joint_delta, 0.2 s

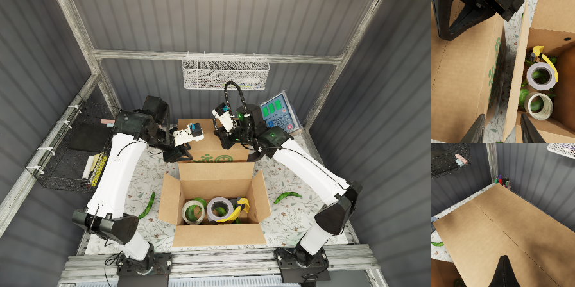R joints 38 98 103 -36 -8 -3, 378 28 352, 57 65 -51, 74 -67 -3, 0. L joints -16 93 119 -92 32 58, 282 131 357, 18 -60 -78, -98 -18 -8, 41. Camera -120 69 897, 63 -5 -77, -4 -100 3

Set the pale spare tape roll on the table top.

L415433416506380466501
